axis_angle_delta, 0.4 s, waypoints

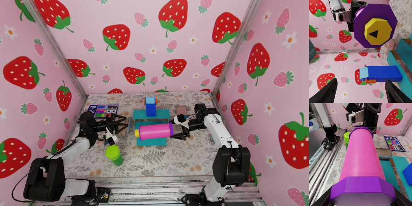R 292 -116 248, -10 94 -32, 99 13 7, 80. L 315 142 262, 27 -96 -2, 3 3 -100, 75. Camera -77 -64 900, 64 6 -76, 7 -100 -2

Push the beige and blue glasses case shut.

right position: 6.9 0.9 -4.0; rotation: 0.16 0.84 -0.51 4.4; gripper: 3.8
left position: 0.2 1.5 0.0; rotation: -0.24 0.67 0.70 23.3; gripper: 9.6
